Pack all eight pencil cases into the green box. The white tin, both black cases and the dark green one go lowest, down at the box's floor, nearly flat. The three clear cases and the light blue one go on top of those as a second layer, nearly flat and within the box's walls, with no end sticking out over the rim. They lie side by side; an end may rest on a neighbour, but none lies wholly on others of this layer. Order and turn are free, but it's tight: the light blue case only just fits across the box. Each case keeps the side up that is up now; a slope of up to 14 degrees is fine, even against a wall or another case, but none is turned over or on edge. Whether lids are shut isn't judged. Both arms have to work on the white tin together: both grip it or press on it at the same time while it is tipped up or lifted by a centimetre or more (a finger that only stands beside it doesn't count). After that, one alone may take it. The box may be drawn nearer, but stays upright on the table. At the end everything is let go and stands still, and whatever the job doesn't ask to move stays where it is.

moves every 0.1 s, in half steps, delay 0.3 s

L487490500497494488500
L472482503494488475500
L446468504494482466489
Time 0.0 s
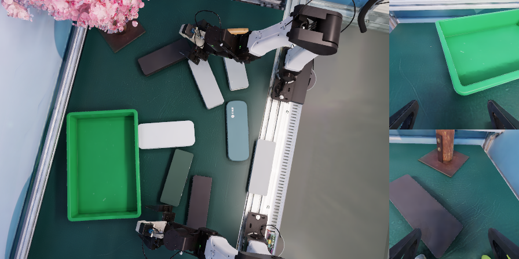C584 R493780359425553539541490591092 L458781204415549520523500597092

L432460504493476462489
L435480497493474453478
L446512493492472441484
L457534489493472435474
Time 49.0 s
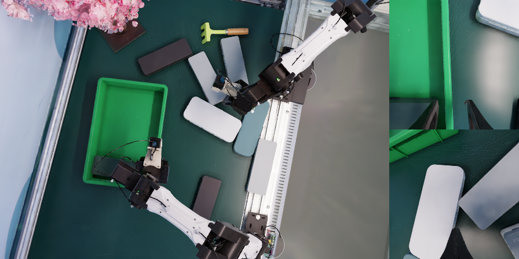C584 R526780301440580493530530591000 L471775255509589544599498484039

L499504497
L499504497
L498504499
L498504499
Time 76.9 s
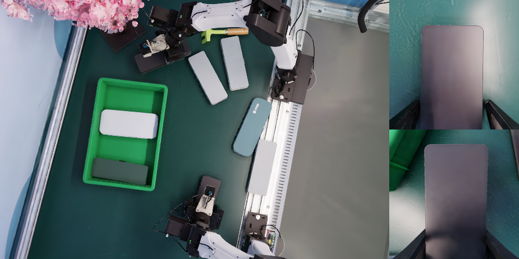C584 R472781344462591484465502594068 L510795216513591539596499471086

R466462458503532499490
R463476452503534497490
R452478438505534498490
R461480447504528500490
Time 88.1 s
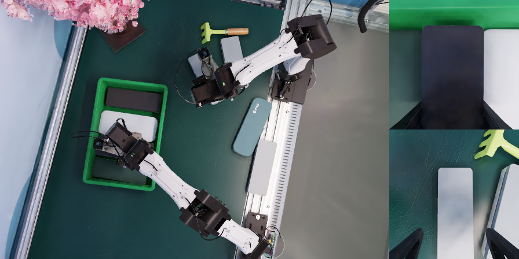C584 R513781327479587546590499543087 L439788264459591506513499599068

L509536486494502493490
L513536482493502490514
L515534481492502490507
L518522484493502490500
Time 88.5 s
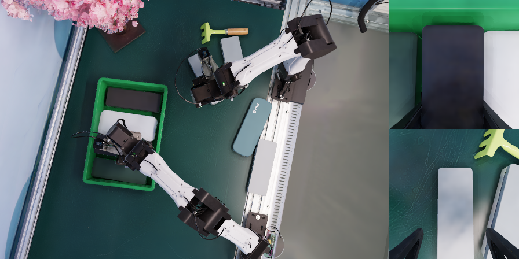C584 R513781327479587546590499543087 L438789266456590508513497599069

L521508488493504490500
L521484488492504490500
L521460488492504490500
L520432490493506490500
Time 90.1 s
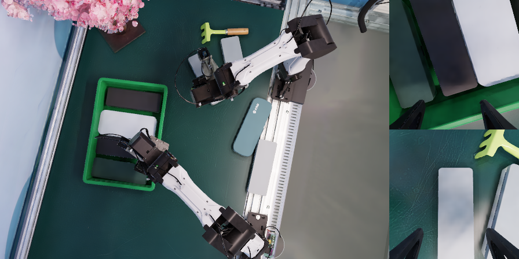C584 R513781326479587545590499543087 L464780259468593515548503588074

L566470506512532503500
L568474505512532503504
L576478502510532502500
L594482497508536502500
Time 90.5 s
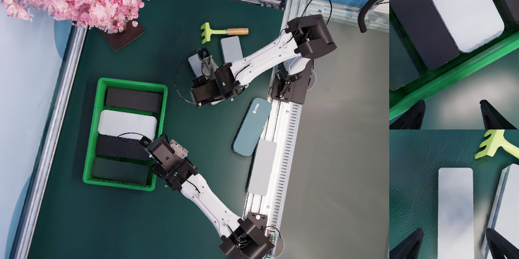C584 R513781326479587545590499543087 L478779257471593522563502578074

L574476501510530502500
L572476502510530502500
L577480500510532502500
L594484493508534502500
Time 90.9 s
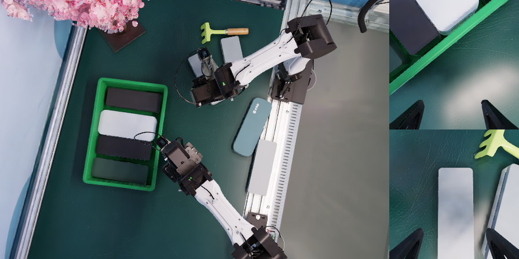C584 R513781326479587545590499543087 L490779256474593526573502568078

L577484496508530502500
L574482497509530500505
L579486497507530499505
L594492488507534499500
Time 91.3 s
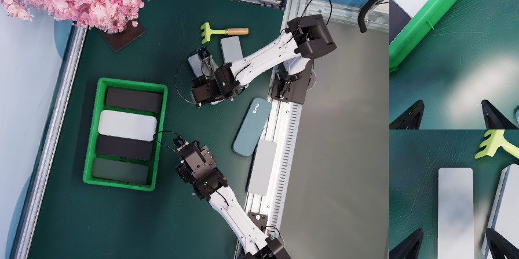C584 R513781326479587545590499543087 L502778255477593530582502557078

L580490493507528499500
L578490489507528499500
L581492491505530498500
L595496484503534497500
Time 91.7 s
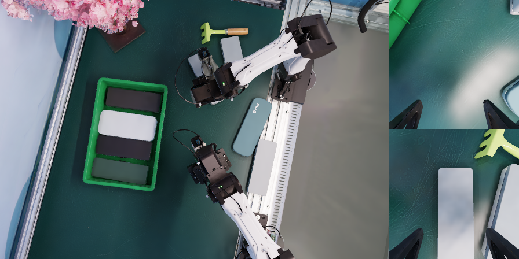C584 R513781326479587545590499543087 L513778254482592534589501545082

L578494488503528497500
L578496483504528495500
L582500480502528496500
L595502476502534496500
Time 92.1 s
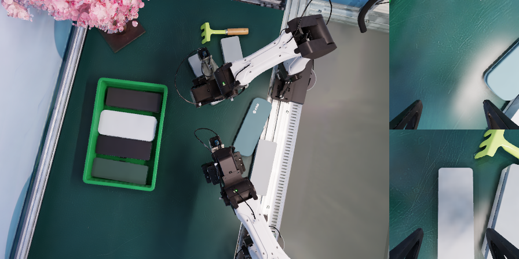C584 R513781326479587545590499543087 L525778254486592537595502531082

L575498482502526496500
R497514501499500502500 L571500480502526496506
R494530504498500504500 L576504478500528496506
R493540506 L587506474500532496500
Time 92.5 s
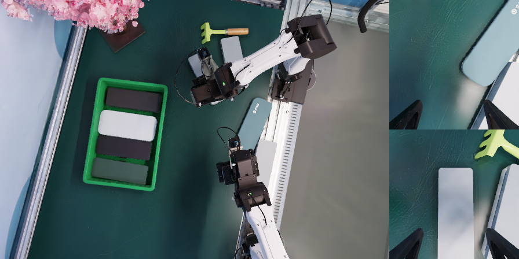C584 R513781326479587545590499543087 L538778253493592539599501515083

R499548506 L580504475500530496500
R497550505 L563504478502524496500
R502552505 L551504480500520496500
R504548506 L542504480500516496500
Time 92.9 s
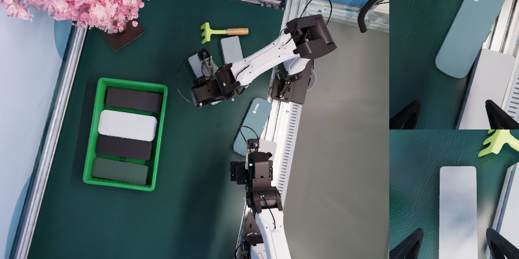C584 R512784326476586544590503544087 L549779251499592540600501500087

R504536506 L531500486503512495500
R506532507 L526502486503512495500
R507532508 L524502487503514495500
R512534508503500493500 L527502490504516495500
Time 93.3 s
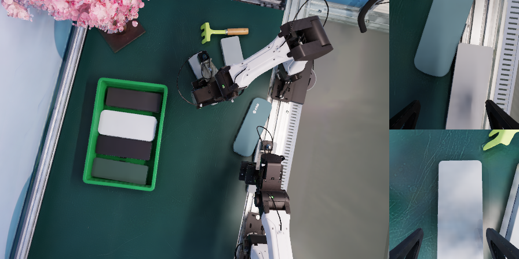C584 R512789326475586544590503544087 L556780250503592539600501490087

R514534509504500491500 L526502492504518495500
R514534509504500491500 L528502491504520495500
R513532510504500491500 L528502493504520495500
R513528510504500491500 L523500493504516495500
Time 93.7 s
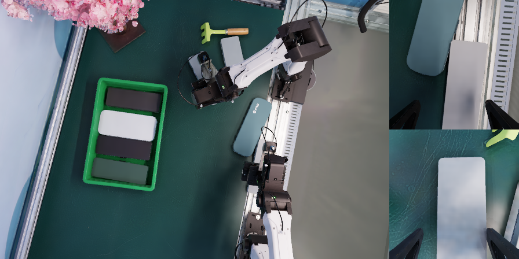C584 R512791326475586544590504544087 L558781249504592538599502485087

R511522509503500493500 L517500492503512495500
R511520509503500493500 L512498492503508495500
R511518509503500493500 L510500492503508495500
R513518510503500493500 L510500492503506495500
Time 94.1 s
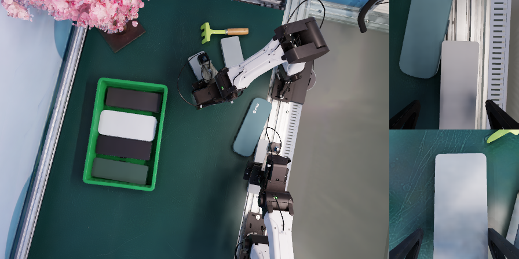C584 R512792326476586544590503544087 L560781249506592538598502481087

R512516508503500493500 L510500492503506495500
R506510505 L510496493503506495500
R501504503 L507494499503504497500
L504496500
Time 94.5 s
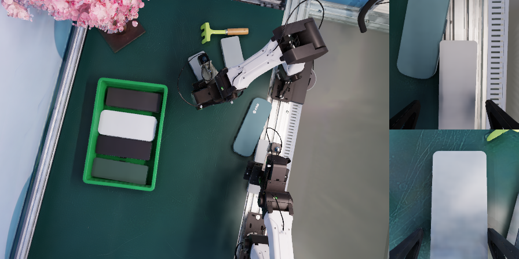C584 R513794326477587545590500544087 L560782248507592538598501479087

hold
hold
hold
hold
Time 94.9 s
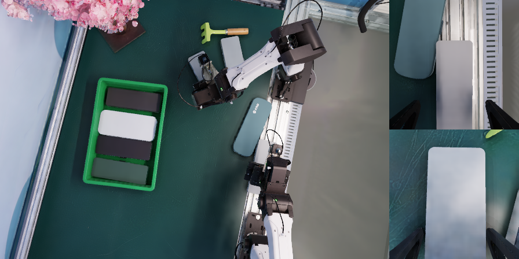C584 R513795327478587545590499545087 L561781248509592539597500477087

hold
R500500500500502500471
R500500500500502500471
R500500500500500500483
R500498500500500500490
R500482500500500500490
R500464500500500500490
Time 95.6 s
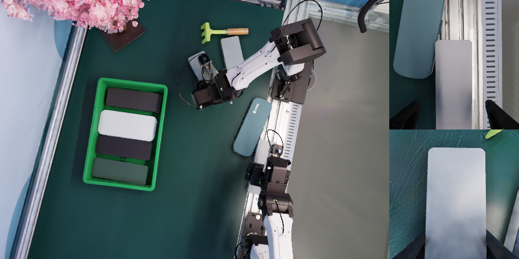C584 R513795327478587545590499545068 L561781248510592539597500477087

R496436498500498500490
R491412496498494504490
R468408483498484504490
R453422472499472502490
R449442468501468498490
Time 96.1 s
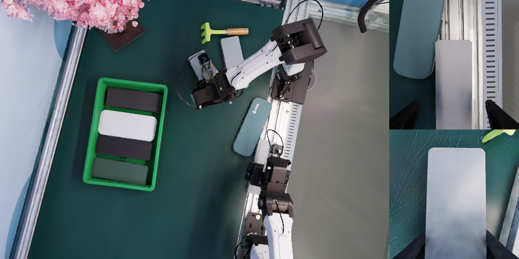C584 R513790327479587545589498545068 L561781248510592539597500477087

R444460463502466496490
R439472456501464494490
R429478449501462494490
R445480457499470497490
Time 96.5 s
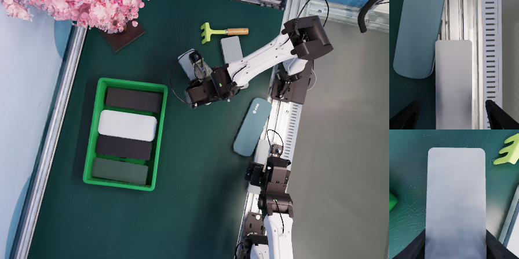C584 R504779323471586542584501554068 L561781248510592539597500477087

R443480452498470499490
R438480447498468499490
R423478438498466499490
R438480447497472501490
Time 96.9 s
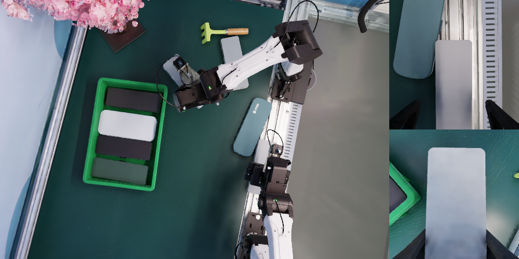C584 R495777319468586539576498565068 L561781248510592539597500477087

R441482446497470501490
R438482443497468501490
R422480435497466501490
R438482443497472501490
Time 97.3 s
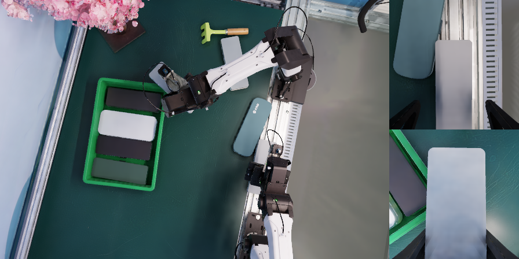C584 R485775313464587535567498574068 L561781248510592539597500477087

R440484444497470501490
R440486444498468499490
R426486437496466500490
R440488444496470500490
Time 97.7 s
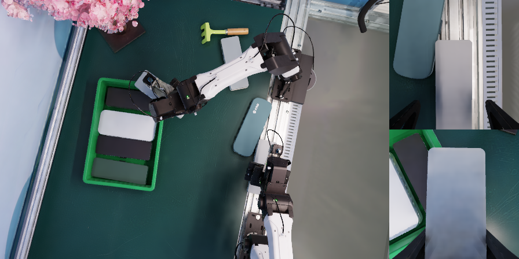C584 R474774306460587531558498582068 L561781248510592539597500477087

R442490445497470501490 L502512505503500499500
R440490444498468499490 L502524510504498500500
R429490439497466501490 L505532513505498498500
R450492451496472500490 L503522512
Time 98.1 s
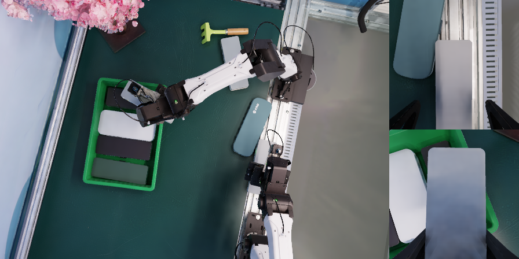C584 R464773300457587525547498588068 L561782248510591539597500477087

R461496456496474498490 L500526513
R466496460498474499490 L501528512
R458494458497476503490 L501536507
R464496464497478503490 L501534503
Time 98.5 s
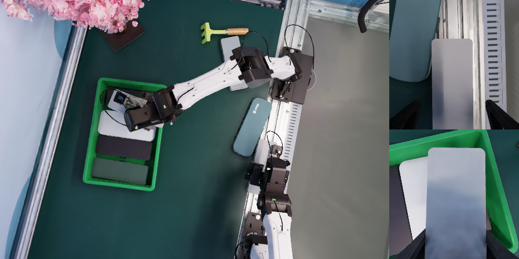C584 R454774294455587519535497594068 L562786249510590542597500476087

R472494470496482500490 L502524505
R476494471495482502490 L500518504500498500500
R479496473495482502490 L499518502
R481498474495482502490 L498522499496498500500
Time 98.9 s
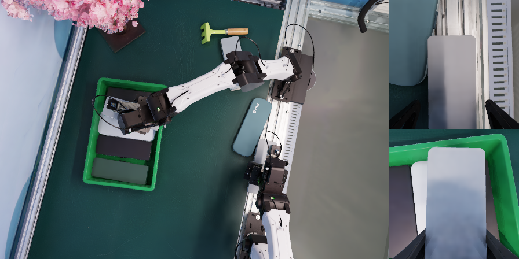C584 R449774291454587516527497596068 L562790249510590541597500476087

R478498472496482505490 L497524497494498499500
R475498473496484505490 L497524497494498499500
R474496475496484505490 L498524495
R475492478493488506490 L500518496
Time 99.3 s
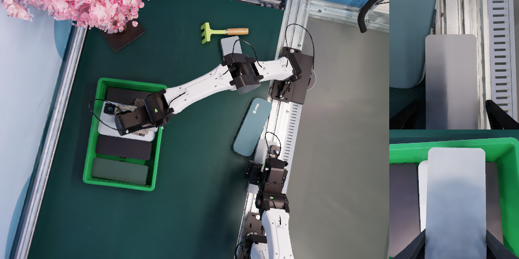C584 R448776289454588513521496598068 L562792249510591541597500476087

R484490482493490506490 L499512497
R487488485494494504490 L498508499
R488488488493496506490 L498508499
R488488488493496506490 L498508499
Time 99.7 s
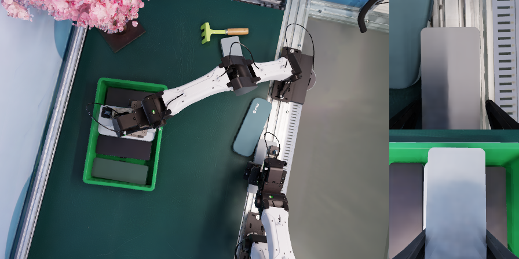C584 R447777287454588511516496599068 L562794248510591540597500476087

R488490488493496506490 L498508499
R488490488495496506490 L499508497
R489490491496498505490 L499504497
R492490494 L500502500
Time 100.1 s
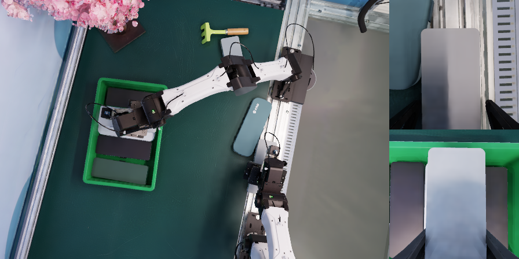C584 R447777287454588509515497599068 L562794248510591540597500476087

R494492495
R496496498
hold
hold
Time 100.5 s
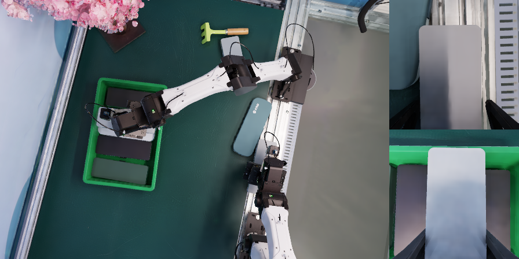C584 R445775286452588507514499599068 L562795248510591539597499476087

hold
R494514499501498503490
R489526499
R491544500
R498564504
R506572507 L500500500499500502470
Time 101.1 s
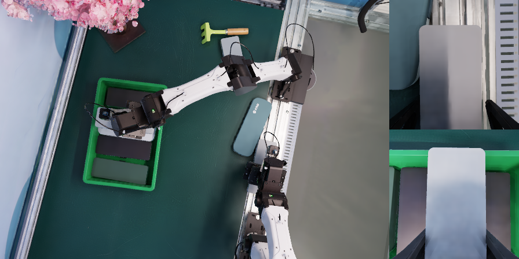C584 R444775285450586506514500599068 L562795248510591539597499477087

R506568505 L500500500499500502470
R505554504 L500500500499500502483
R503542503 L500500500500500500490
R503530503 L500484500500500500490
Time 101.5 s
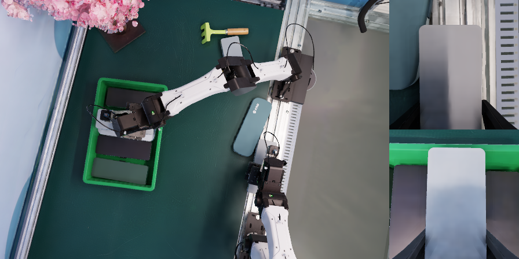C584 R444783286451587507513500599068 L562795248510591539597500477068

R505522504501500498490 L500468500500500500491
R505514504502500496514 L500444500
R506512505502500496508 L499422502500496500490
R508502506 L479420512503482499490
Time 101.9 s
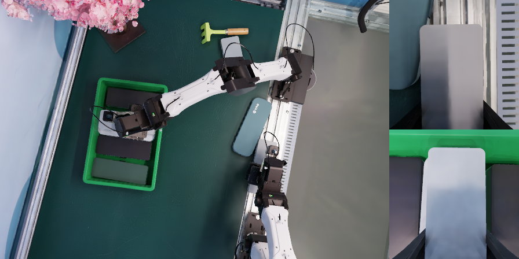C584 R444787285450587507513500599068 L562795248509592539597500477068

R508490506 L457436513503468499490
R506470505 L430458509500458500490
R507452503 L412468510499454502490
R507452503 L425466514503464503490
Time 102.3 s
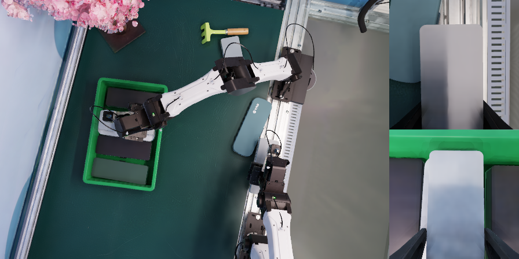C584 R444786286450587507513500599076 L559786249507592539599498485068

R526468514502510492500 L426464523505468503490
R546484524503518488500 L421466523505470503490
R555486530503526488500 L414470524504468502490
R571478542503532493500 L412472523504470502490
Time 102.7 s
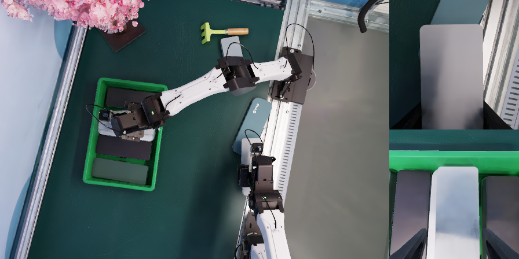C584 R442779285448585506513501599076 L549784249500592539600499504068

R582464551502536496500 L412472523504472502490
R592458558503538499500 L409472524503472503490
R586458557501540503500 L409472526505474504490
R582462556500540504500 L410472527505476504490
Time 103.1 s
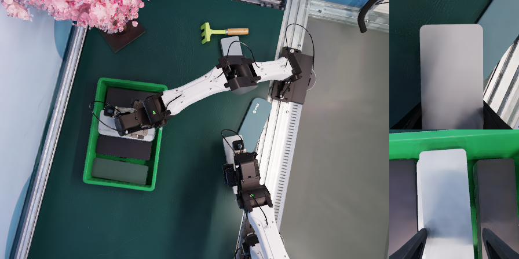C584 R451782290456589512525499597076 L534782251492592537597498523068

R581466553499538506500 L407472525505476504490
R559468540501530507500 L433472522505484504490
R560470541501530507500 L431472521505484504490
R565472545501530507500 L426472521505480504490
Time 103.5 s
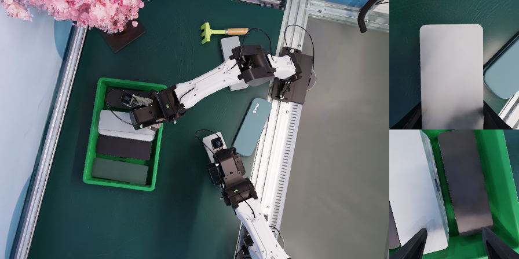C584 R464780298461590520541497591076 L521781254487593535592498539068

R585478555502534505500 L409474522505474504490
R564474543502528505500 L428476517505480504490
R561472544501528507500 L428476517502480505490
R569478547502528505500 L423474519502476505490
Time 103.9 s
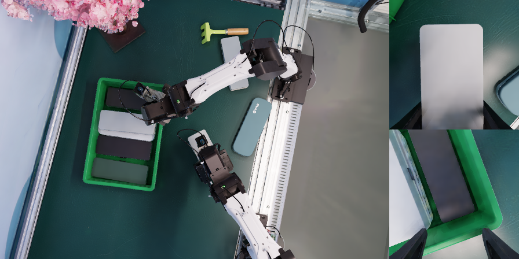C584 R475780304464590525553498585076 L508780256483593534587498550068

R590484557504532502500 L404472522504470506490
R569480547503526503500 L423476513502476505490
R567480551505528504506 L425478510502476505490
R576486555504530502506 L422478511501474503490
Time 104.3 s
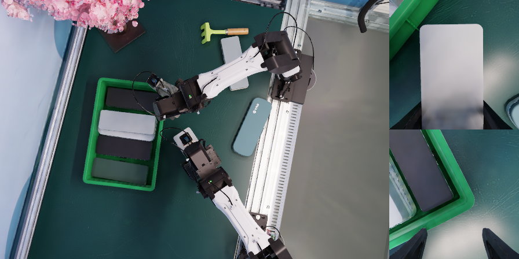C584 R483779308466590527561499579076 L499779259479592532581498558068

R592490564505532498500 L406476514501468503490
R572488553504526500500 L423478509500474504490
R575486552506526501500 L426480508500474504490
R582492556505528498500 L427482506498472504490
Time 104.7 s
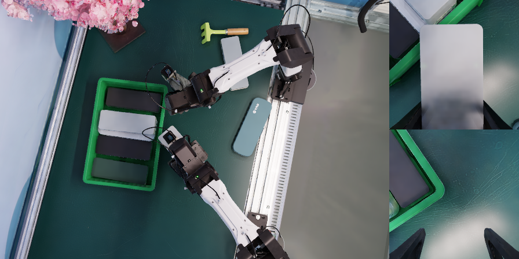C584 R492779314469590530570501571081 L488778261475592529573498568068

R597496562506532496500 L407480510500468504490
R577492553506526496500 L423482504500474504490
R580492552506526496505 L427482501498472504490
R587496555506528496505 L427482501499470502490
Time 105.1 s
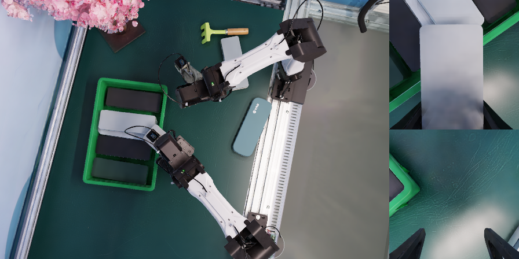C584 R501778320472590532578502563081 L477777264471592526564498577068

R602500565506532496500 L411480507498466504490
R583496554509526495500 L430484499498474504490
R582498551507526494500 L432486495497472503490
R586502553507528494500 L432488495496470500490
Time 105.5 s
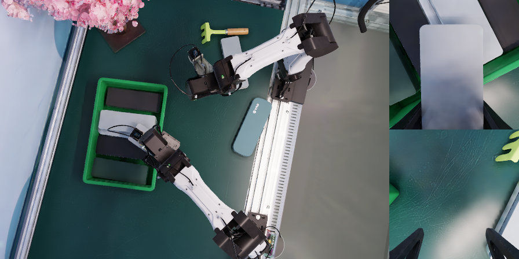C584 R511778326476591534585503553086 L466776266468592523553498585068

R596506560507532494500 L420486501497466501490
R593504556507530494500 L423488495497466503490
R582504547508528493500 L440492488496468500490
R574506541506524492500 L451492486496472500490
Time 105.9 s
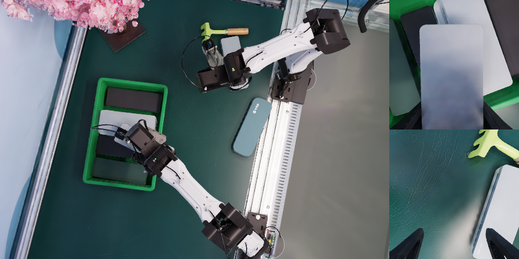C584 R521779333481591537592504540086 L454775269464592518540498592068

R567504537507520490500 L459492488496476500490
R556502530508516493500 L470492484495480502490
R553504524506514492500 L473494483495482502490
R549506523506514492500 L474494484495482502490
